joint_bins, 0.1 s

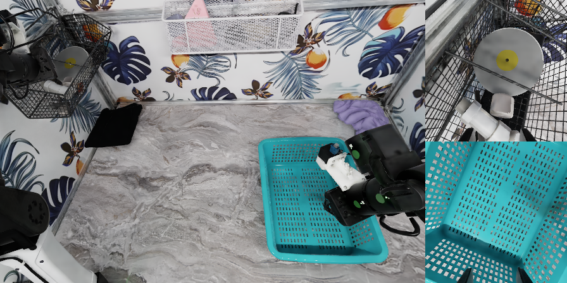R joints 22 67 64 -68 -1 -4, 227 -210 189, 30 15 -94, 43 -90 0, 36. L joints 21 107 127 -53 0 0, 475 493 385, 77 31 -55, 38 -93 0, 36. Camera 0 -4 692, 61 12 -78, 8 -99 -9

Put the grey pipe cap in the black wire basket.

128 128 128 128 128 128 100 128 126 126 129 128 128 100
